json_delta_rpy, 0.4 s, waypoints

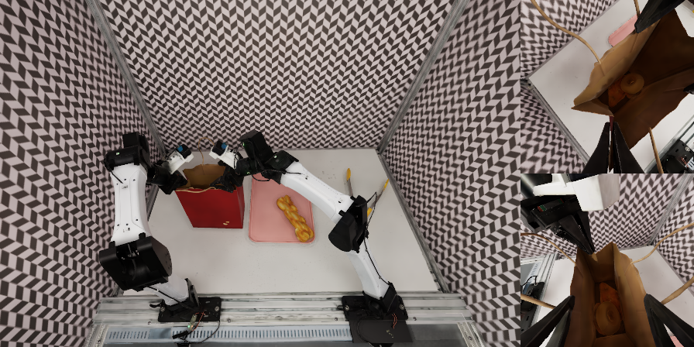R 355 209 280, 13 88 -46, 99 -16 -3, 93. L 333 324 270, 42 -37 -83, -69 -72 -2, 2. Camera -131 62 879, 63 1 -78, -1 -100 -1

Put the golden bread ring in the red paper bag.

{"right": {"position": {"x": -1.2, "y": 1.6, "z": 17.5}, "rotation": {"roll": 1.8, "pitch": -1.6, "yaw": 0.1}, "grip": 1.00}, "left": {"position": {"x": -2.2, "y": 0.6, "z": -1.4}, "rotation": {"roll": 0.2, "pitch": 0.8, "yaw": 0.0}, "grip": 0.01}}
